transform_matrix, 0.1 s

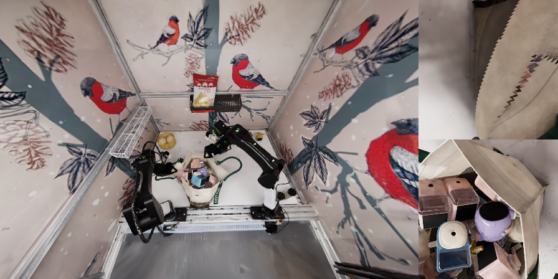R 270 44 285, 4 49 -87, 56 -73 -39, 90. L 220 280 174, 25 -53 -81, -5 -84 54, 10. Camera -120 59 884, 65 -1 -76, -2 -100 0
right matrix: 0.828 0.559 0.035 0.270 0.472 -0.730 0.494 0.044 0.302 -0.392 -0.869 0.285; gripper: 0.090
left matrix: 0.966 -0.050 0.254 0.220 0.096 -0.842 -0.531 0.280 0.240 0.538 -0.808 0.174; gripper: 0.010

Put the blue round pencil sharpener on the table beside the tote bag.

right matrix: 0.788 0.614 -0.038 0.231 0.531 -0.647 0.547 0.062 0.311 -0.452 -0.836 0.309; gripper: 0.092
left gripper: 0.005
